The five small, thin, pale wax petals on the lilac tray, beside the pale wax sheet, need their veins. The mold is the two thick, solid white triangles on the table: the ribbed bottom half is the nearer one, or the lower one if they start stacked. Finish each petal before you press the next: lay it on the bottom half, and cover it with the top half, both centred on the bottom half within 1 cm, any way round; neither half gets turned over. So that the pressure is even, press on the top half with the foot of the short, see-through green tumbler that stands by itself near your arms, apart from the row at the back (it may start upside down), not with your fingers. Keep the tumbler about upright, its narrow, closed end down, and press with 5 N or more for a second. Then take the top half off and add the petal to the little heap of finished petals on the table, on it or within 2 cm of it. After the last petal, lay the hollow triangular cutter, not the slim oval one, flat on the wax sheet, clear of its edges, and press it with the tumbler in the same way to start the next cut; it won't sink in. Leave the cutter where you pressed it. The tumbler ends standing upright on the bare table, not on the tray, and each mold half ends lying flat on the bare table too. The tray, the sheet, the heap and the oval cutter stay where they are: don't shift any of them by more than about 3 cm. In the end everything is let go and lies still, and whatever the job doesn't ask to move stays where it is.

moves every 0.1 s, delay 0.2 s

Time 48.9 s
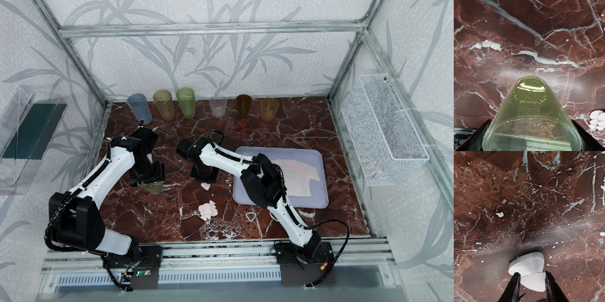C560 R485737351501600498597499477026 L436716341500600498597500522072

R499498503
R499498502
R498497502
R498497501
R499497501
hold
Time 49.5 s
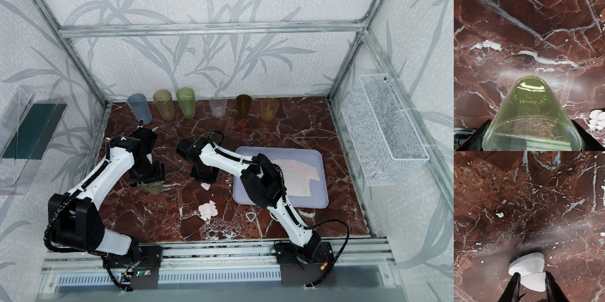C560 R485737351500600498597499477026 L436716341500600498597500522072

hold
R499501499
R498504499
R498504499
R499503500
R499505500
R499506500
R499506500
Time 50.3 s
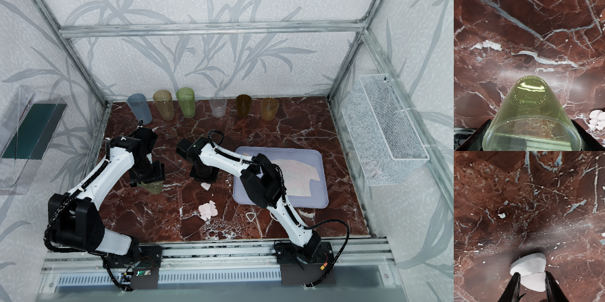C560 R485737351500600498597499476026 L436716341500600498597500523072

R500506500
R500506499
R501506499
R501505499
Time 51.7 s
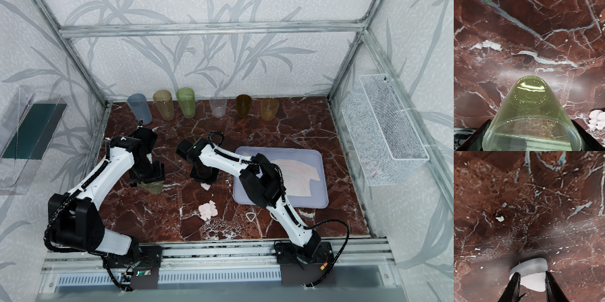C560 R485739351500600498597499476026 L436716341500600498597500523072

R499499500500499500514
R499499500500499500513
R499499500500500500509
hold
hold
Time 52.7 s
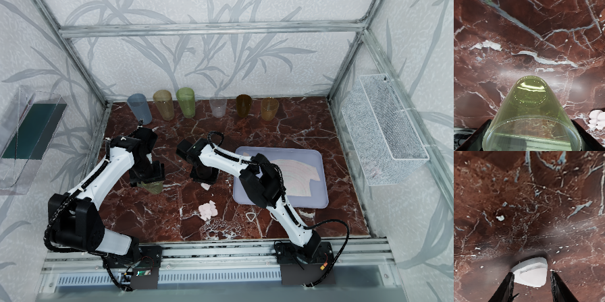C560 R484737351500600498597499476042 L436716341500600498597500523072

R514485518500487499512
R521492525500481499500
R527496534500477499500
R529500538499474499500
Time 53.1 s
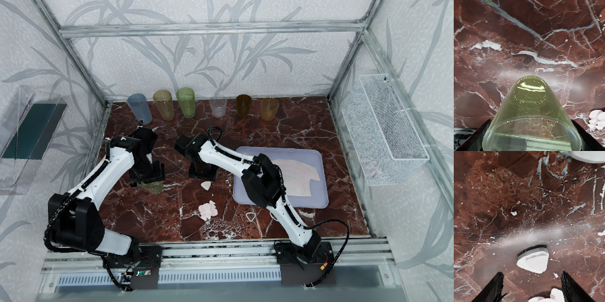C560 R486733356499600499599501487058 L436716341500600498597500523072

R526500537499471499500
R523499535500470499500
R523499533500469499500
R523498531499470499500
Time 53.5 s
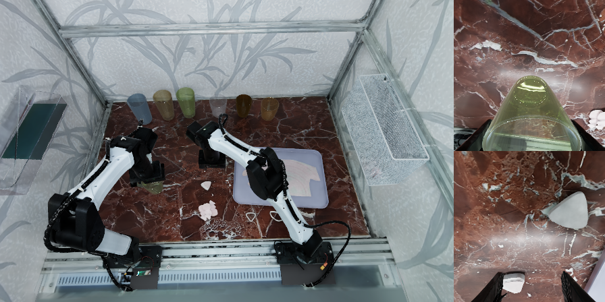C560 R492733368499600498600501506058 L436716341500600498597500523072

R518499522499477499500
R515504516499481499500
R513508510499484499500
R509507508499488499500
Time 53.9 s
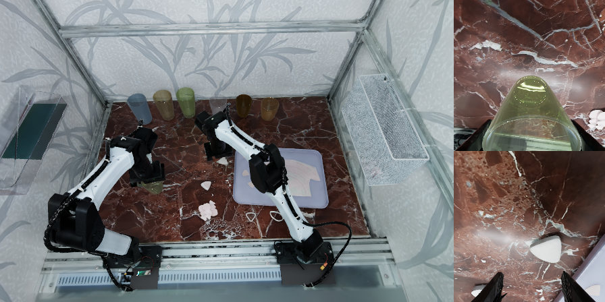C560 R498734377500600498596501530058 L436716341500600498597500523072

R505510506500492499500
R504512506500496500500
R503512506
R504513505
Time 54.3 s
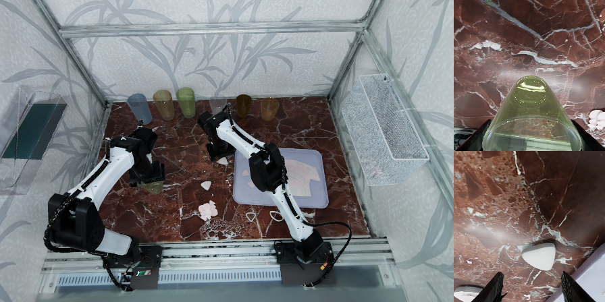C560 R498736377501600497593501537058 L436716341500600498597500523072

R505514504
R505514504
R504512505
R503512505
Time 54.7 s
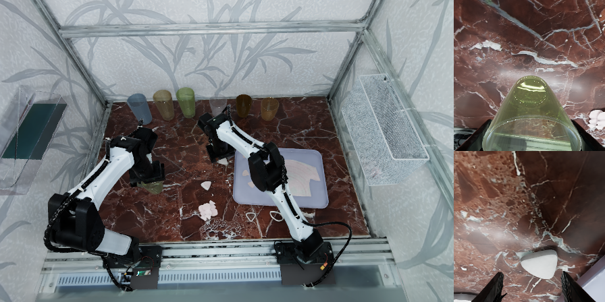C560 R499739377501600497593500537058 L436716341500600498597500523072

R504510505
R504508504
R505506504
R505505504
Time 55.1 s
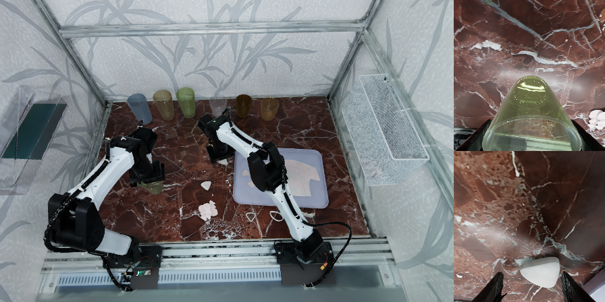C560 R498741378500600497593501537058 L436716341500600498597500523072

R505505503
R505505503
R504504503
R503503502
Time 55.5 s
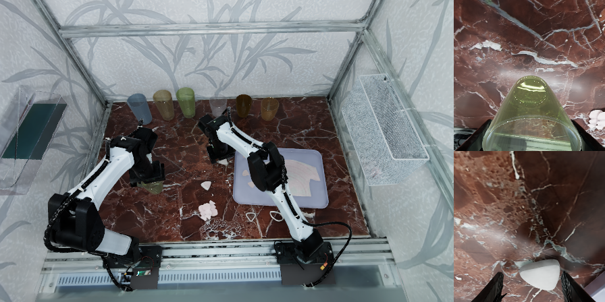C560 R499742378500600497593501537058 L436716341500600498597500523072

hold
hold
hold
hold
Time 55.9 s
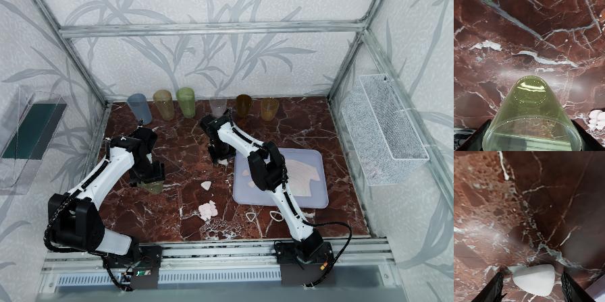C560 R500742379500600497593501538058 L436716341500600498597500523072

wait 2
R499499500501500500466
R499499500501500500466
R499499500500500500481
R499498499500500500488
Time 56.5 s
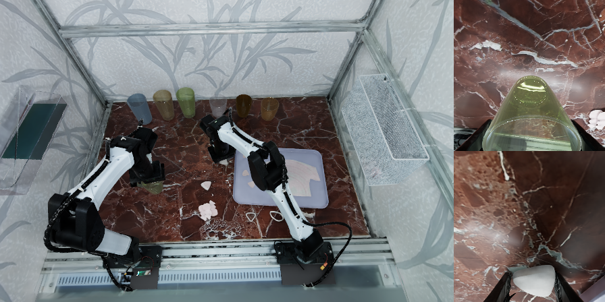C560 R500743379501600497593500538037 L436716341500600498597500523072

R499498499500500500488
R499498500500500500488
R499486500
R500475500
R496469495500501500490
R494470489500502500490
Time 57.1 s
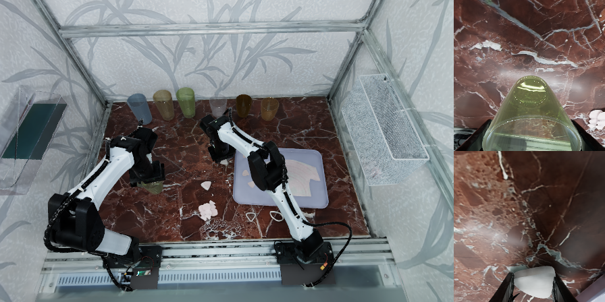C560 R499740379501600498593500538037 L436716341500600498597500523072

R489478475499505499490
R482480465500508500490
R482479467501508501490
R479478468503509502490
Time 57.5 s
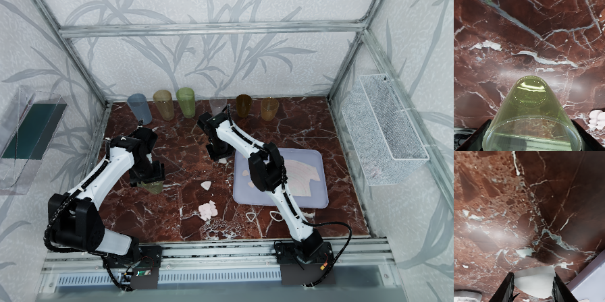C560 R497737372503600495593499536037 L436716341500600498597500523072

R477480471504511503490
R481484476504511503490
R480486475503512503490
R479486475504511504490
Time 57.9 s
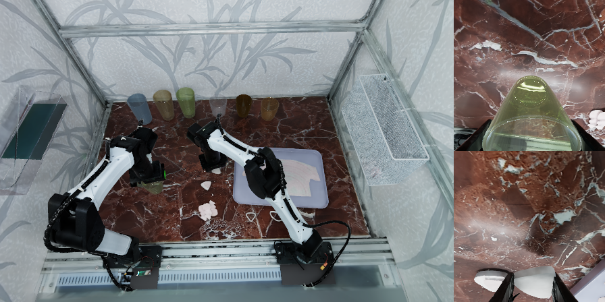C560 R491736362504600495595498531037 L436716341500600498597500523072

R479486476504511504490
R482488479504510504490
R484490486504509504490
R489492491503508504490
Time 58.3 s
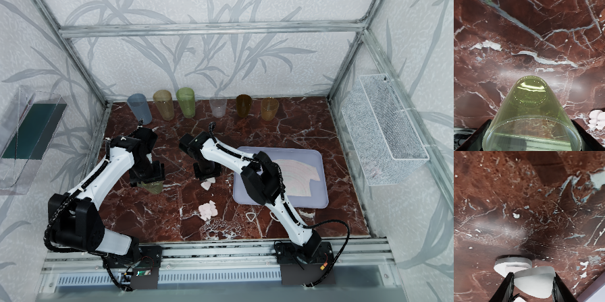C560 R486736353504600495597497524037 L436716341500600498597500523072

R493494497503506504490
R495495500503504504490
R496495502503503504490
R495494502503502504490
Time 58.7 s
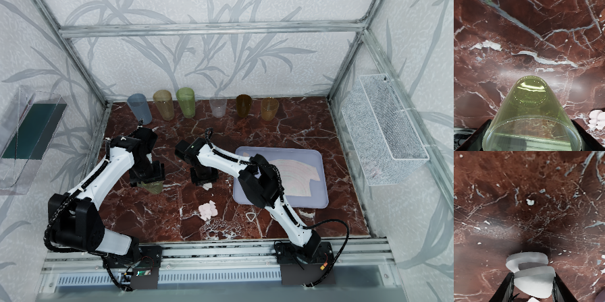C560 R485739350504600495598497519037 L436716341500600498597500523072

R495494502503502504490
R495496502503502503490
R495499502502502503490
R495499502502501503490
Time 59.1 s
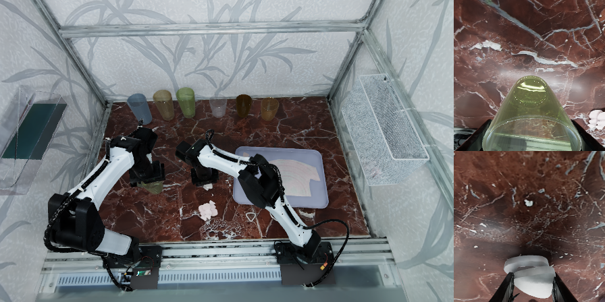C560 R485740350503600496598497519037 L436716341500600498597500523072

R496499502502501503490
R496499501502501502490
R496499501502501502490
R496498501
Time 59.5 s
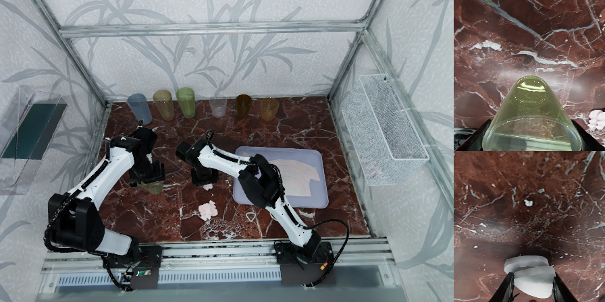C560 R485740350503600496598498519037 L436716341500600498597500523072

R496498501
R496499501
R497499501
R497498502
R497498502
